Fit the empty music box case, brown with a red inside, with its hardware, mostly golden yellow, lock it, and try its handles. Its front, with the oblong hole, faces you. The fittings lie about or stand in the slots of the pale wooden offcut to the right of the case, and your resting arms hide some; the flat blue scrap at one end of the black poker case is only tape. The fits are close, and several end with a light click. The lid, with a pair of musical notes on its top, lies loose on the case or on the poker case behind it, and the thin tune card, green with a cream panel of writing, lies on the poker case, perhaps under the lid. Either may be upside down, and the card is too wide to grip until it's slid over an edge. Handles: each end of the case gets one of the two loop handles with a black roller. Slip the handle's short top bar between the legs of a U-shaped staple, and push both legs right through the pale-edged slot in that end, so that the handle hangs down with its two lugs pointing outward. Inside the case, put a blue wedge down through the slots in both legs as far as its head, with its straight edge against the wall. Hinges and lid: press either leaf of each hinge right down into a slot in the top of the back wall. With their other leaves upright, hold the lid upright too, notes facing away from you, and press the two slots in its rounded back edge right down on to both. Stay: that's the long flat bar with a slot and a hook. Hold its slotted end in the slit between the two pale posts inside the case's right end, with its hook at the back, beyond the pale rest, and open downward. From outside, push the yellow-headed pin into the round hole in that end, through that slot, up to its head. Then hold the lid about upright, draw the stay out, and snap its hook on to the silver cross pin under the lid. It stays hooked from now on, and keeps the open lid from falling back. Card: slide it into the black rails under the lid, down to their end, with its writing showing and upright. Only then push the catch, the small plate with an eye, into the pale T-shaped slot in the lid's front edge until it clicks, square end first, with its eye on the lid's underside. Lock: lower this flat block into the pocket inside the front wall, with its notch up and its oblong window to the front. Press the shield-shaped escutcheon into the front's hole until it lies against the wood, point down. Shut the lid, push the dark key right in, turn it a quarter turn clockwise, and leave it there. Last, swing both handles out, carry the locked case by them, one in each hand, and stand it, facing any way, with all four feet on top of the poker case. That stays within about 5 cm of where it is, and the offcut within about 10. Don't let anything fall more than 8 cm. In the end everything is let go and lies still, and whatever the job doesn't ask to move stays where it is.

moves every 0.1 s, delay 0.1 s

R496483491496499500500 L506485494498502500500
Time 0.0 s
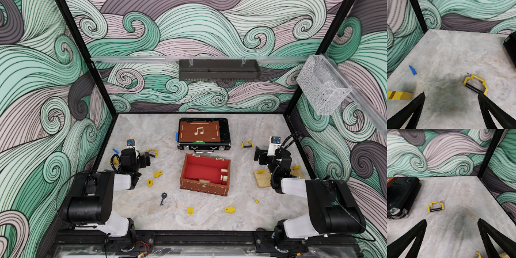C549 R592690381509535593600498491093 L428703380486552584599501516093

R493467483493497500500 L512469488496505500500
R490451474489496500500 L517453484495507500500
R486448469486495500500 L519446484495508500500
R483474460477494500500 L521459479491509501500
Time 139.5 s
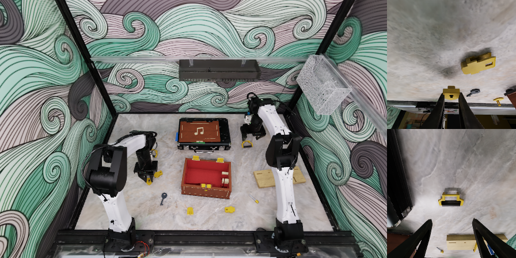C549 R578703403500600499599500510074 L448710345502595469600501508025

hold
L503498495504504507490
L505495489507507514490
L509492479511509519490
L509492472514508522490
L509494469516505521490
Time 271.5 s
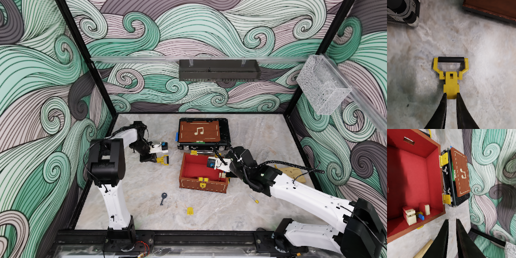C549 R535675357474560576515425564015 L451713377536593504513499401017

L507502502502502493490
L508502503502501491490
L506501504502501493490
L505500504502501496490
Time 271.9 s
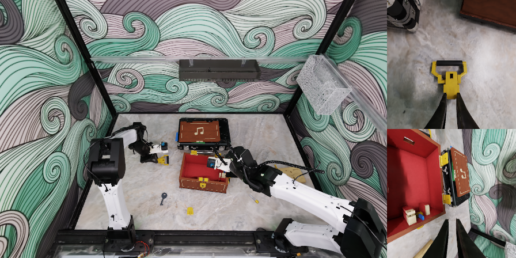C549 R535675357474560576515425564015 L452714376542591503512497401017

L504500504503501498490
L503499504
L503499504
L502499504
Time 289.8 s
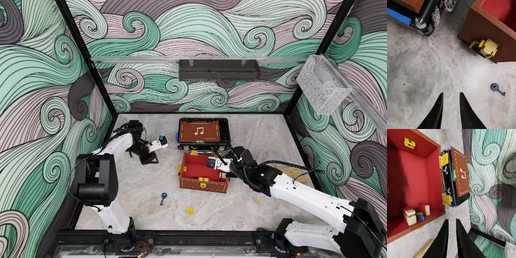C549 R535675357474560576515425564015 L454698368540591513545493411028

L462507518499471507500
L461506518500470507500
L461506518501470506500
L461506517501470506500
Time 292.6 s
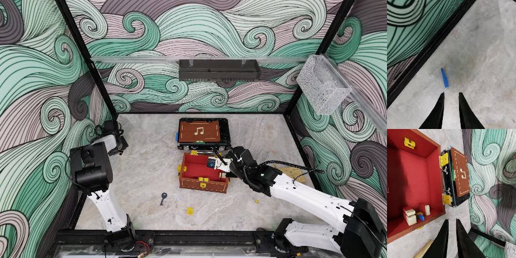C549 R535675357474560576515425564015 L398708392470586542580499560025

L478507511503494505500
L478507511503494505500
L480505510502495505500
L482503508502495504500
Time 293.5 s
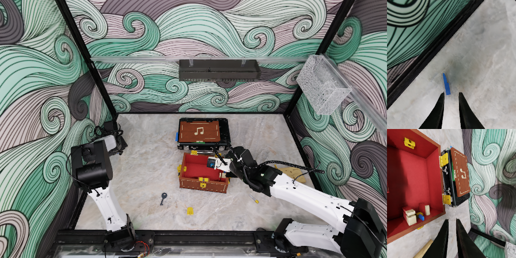C549 R535675357474560576515425564015 L395711394467585542578499563025

L492500503501498503500
L496500502
hold
hold
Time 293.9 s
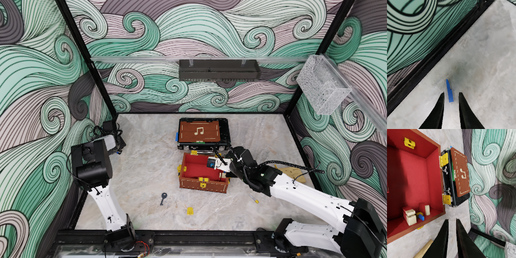C549 R535675357474560576515425564015 L392711395464583543576500565025

hold
L501501499
L501502499
L501501499
L501501499
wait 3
L498504500496499497500
L495507501493497495500
L493509502492496492500
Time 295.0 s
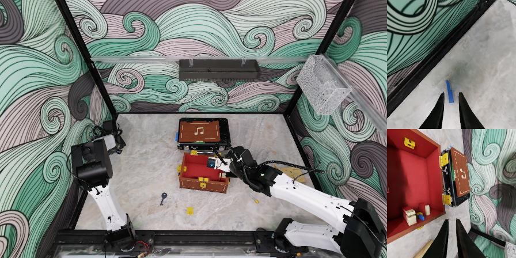C549 R535675357474560576515425564015 L391711396464583541576501565025

L494510499491495491500
L497512495490495490500
L500513495491496491500
L503511494493497492500
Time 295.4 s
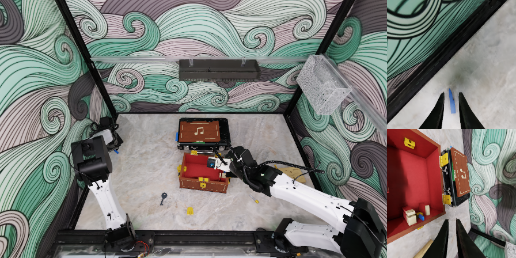C549 R535675357474560576515425564015 L387713398466588534572501569025

L505511493494498494500
L505511494496499495500
L505510496498499496500
L504510497499500497500
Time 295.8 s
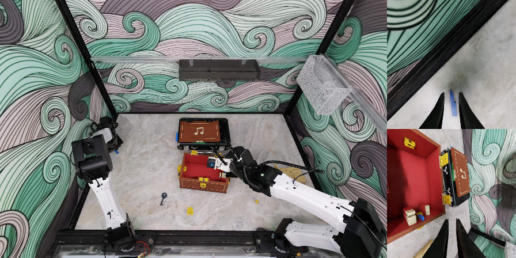C549 R535675357474560576515425564015 L387716397469591529571502570025

L504508498
L503507498
L503507497
L504506497
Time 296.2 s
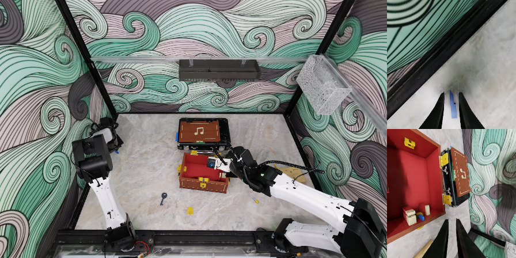C549 R535675357474560576515425564015 L387717398469591529571502570025

L504506497
L504506497
L503506497
L503505497
L502504497
L501503497
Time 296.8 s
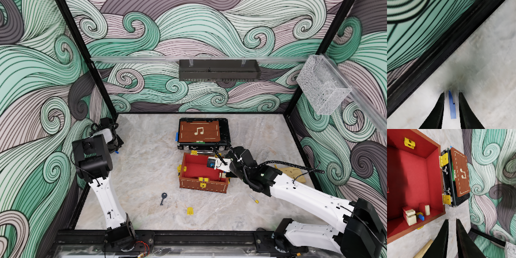C549 R535675357474560576515425564015 L388717398470591529571501570025

L501503497
L502503496
L501503497
L501503497
L501503497
L501503497
L501503497
L501503497
L503504496
L505505494
L505505494
L505505495
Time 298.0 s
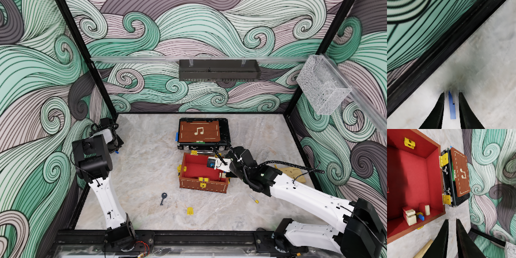C549 R535675357474560576515425564015 L388717398470590530571500570025

L505505495497500499500
L505505495497501499500
L505505495497501499500
L505505495497501499500
L504505495497501499500
L504505495497501499500
L505505494497501499500
L505505495497501499500
L505505495497501499500
L504505494496501499500
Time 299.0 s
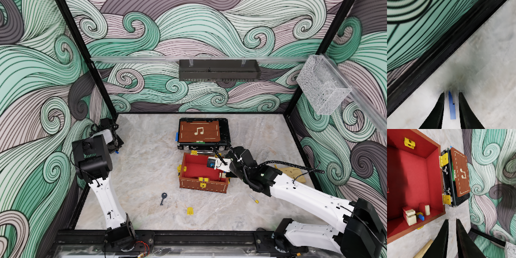C549 R535675357474560576515425564015 L388717398470590531571499571025

L504505494496500499500
L502503494496500499500
L501501494497500499500
L499498496497500499500
L500496496497500499500
L500496497497500499500
L499496497
L499498498
L499501499
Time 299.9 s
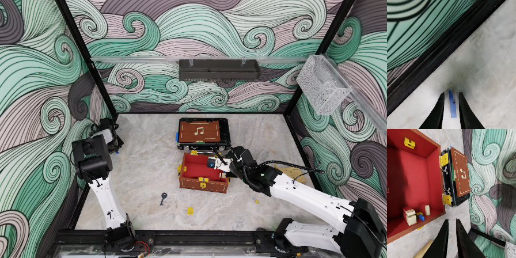C549 R535675357474560576515425564015 L388717397470591530571500571025

hold
hold
hold
hold
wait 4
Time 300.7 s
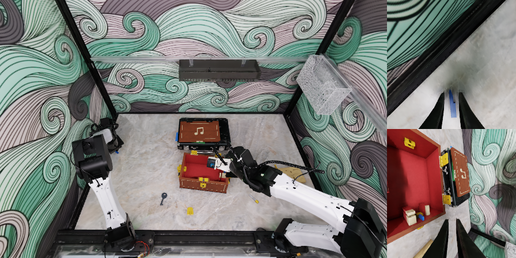C549 R535675357474560576515425564015 L388717397471591529571500571025

hold
hold
L499501499500500500475
L499500499500500500475
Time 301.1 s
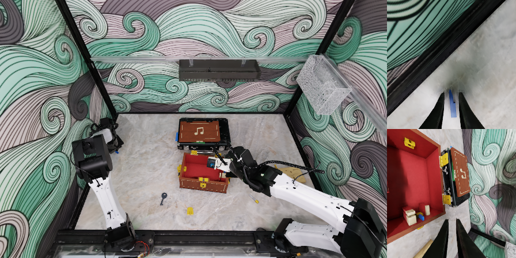C549 R535675357474560576515425564015 L388717397471591529571501571018

L500500500500500500491
L502501501500501500494
L502501501500501500494
L501500501500501500494
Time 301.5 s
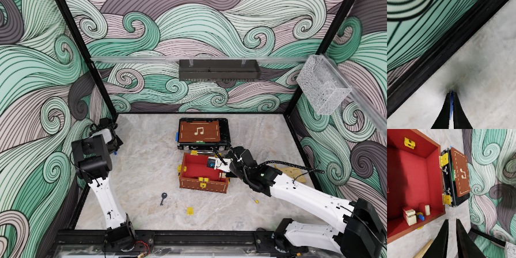C549 R535675357474560576515425564015 L387717397471591528570501571006

L504496501
L506492500
L507488500
L507484498
L508480497
L509477497
L508477499
L506477502
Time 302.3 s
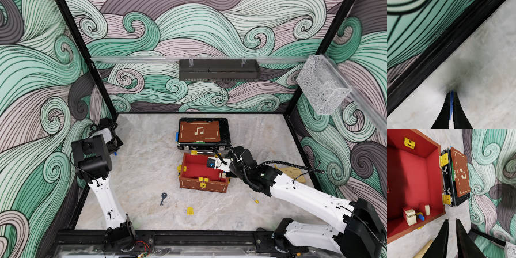C549 R535675357474560576515425564015 L388717395472592525570502571006

L504477505504500501494
L503477506505500502494
L503477507505500502494
L502478508506500502494
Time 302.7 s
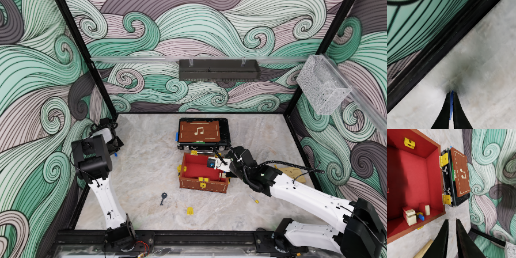C549 R535675357474560576515425564015 L390717393473594523571503571006

L499479511507500502494
L496482511507500502494
L496489509505500502494
L496495508504500502494
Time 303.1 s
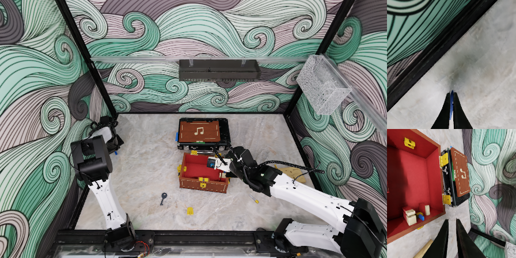C549 R535675357474560576515425564015 L391713394472593525571502570006

L497497506503500501494
L497498505
L498499503
L499499502
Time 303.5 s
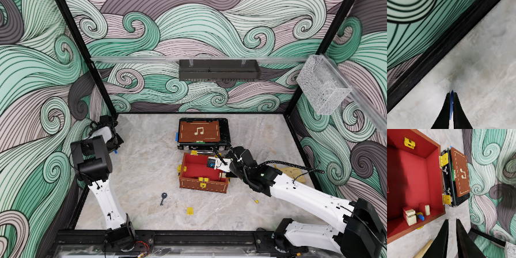C549 R535675357474560576515425564015 L390712395472592528571501570006

L499500501
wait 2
R485498498501498500500 L507496495496504499494
R471496495502496500500 L515492490492508497494
R461494495503495501500 L520489485488510496494
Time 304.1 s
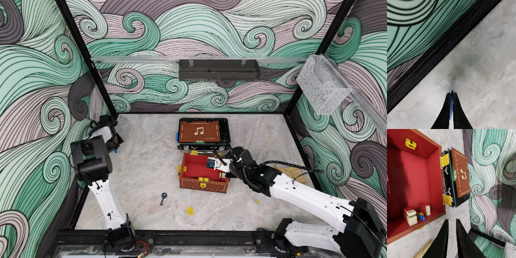C549 R533675356473560575513425565015 L390711395472592528571501570006

R459493497504497502500 L531491478487512496494
R460494499504499503500 L540493471486512496494
R458497499504500503500 L545496465485512495494
R472496502504502504500 L534503469487509496494
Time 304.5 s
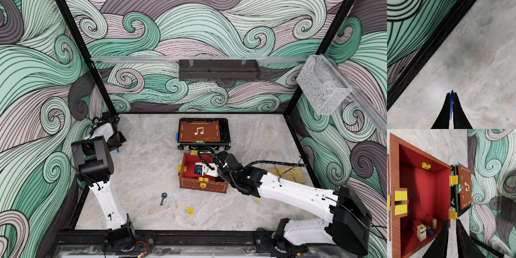C549 R520677353468560573506424565015 L398706393477594523577504563006

R472496502504502504500 L533508466486508496494
R470496501504502504500 L534511463486508497494
R459499499504501504500 L540511459485509497494
R469499500503501504500 L533507467488507498494
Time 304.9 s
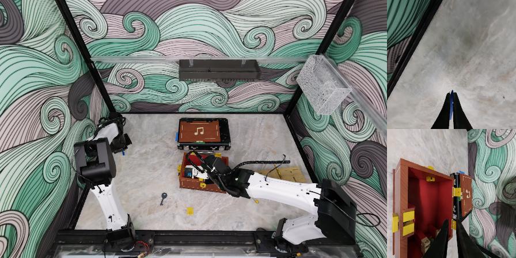C549 R510678352467559574505423564015 L408706386481597517582507557006

R471500501503502504500 L532506468489506498494
R469499501503502504500 L532507466488506498494
R459500499503501504500 L537509460487506498494
R469500499503501504500 L530508466488505498494
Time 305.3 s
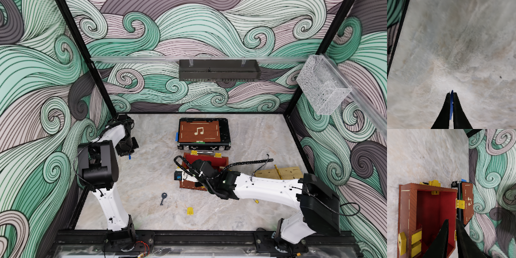C549 R500681350465558574504422563015 L418706380483598512587509549006

R471502499503502503500 L530508466488504498494
R469503499503502503500 L530509464487504499494
R460505498503501504500 L535510459486505499494
R470504499502501503500 L528509464487504499494
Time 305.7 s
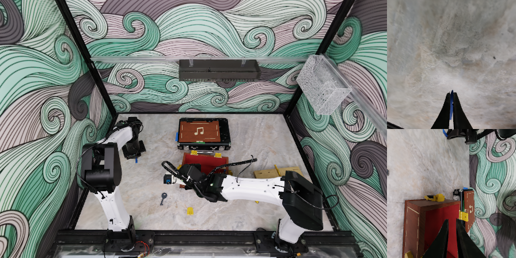C549 R489683349464557574504421562015 L428706375485599507590511543006

R471505499502501503500 L526508465487504500494
R467504499503501503500 L526507464486504500494
R460507498503501504500 L528508460484505501494
R457512495503500503500 L525507462484506501494
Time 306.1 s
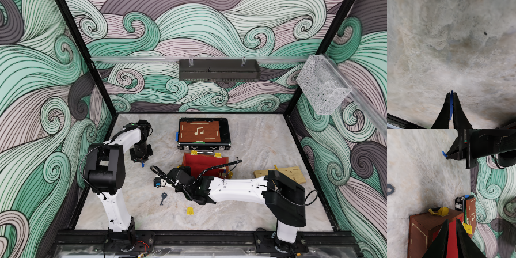C549 R479686347462555574503421561015 L437707369485599502592513536006

R458514496503500503500 L517507466484505501494
R460512497503500503500 L509507469484504501494
R461513497503500503500 L506507473485503502494
R464513497503500503500 L504507476487503502494
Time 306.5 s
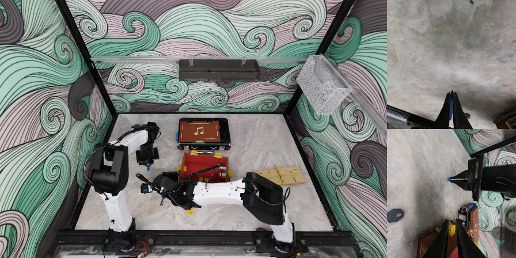C549 R466692345460554574502420559015 L444707364485599495595515529006

R468513497503500503500 L505508479488503502494
R479509499502500503500 L502509481488502502495
R484509501502500503500 L501509482489502502494
R486508503503500503500 L500509483489502502494
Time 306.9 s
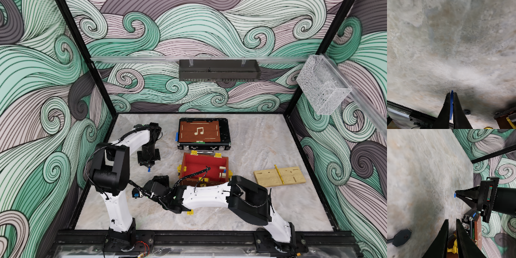C549 R457697343457552574501419558015 L445707363485599493595517526006

R484509503503499503500 L501509483489502501494
R486510502503499502500 L500509483489502501495
R489507503 L500509484490502501494
R490504505 L500509483490502502495
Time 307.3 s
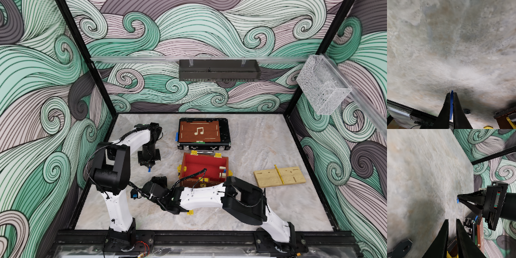C549 R454700344456551574502418558015 L446707362485598491595517526006

R490503507 L500508484491502502495
R491504509 L499507486492502501495
R493506510 L499504490495501501495
R494506508 L498502493497500501495
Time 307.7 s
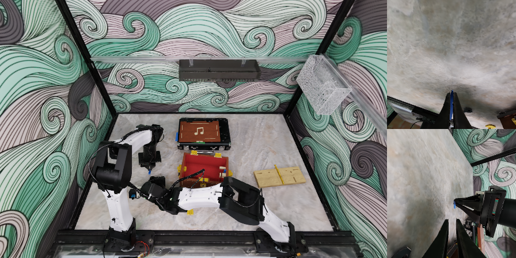C549 R452700344455550574503418557015 L446708360484598486595519523006

R496505508 L499502495
R497504507 L499502497
R497503506 L499502498
R497503506 L499502498
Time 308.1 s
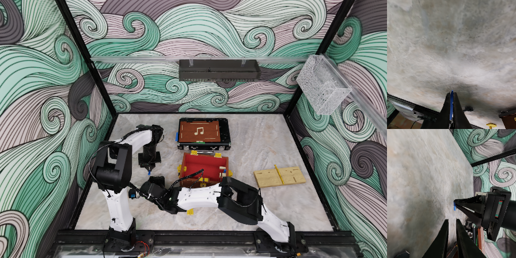C549 R451701345455549574503417556015 L446708359483597484595520523006

R497503506 L499502498
R498504505
R499502503
hold
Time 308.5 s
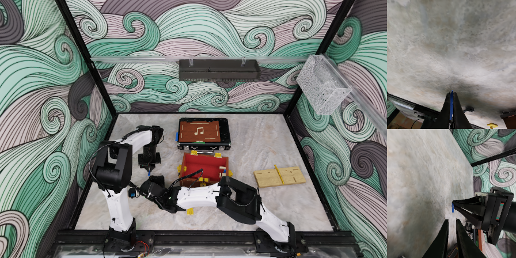C549 R451702346455549575503417556015 L446709358483597483595521523006

hold
hold
hold
hold
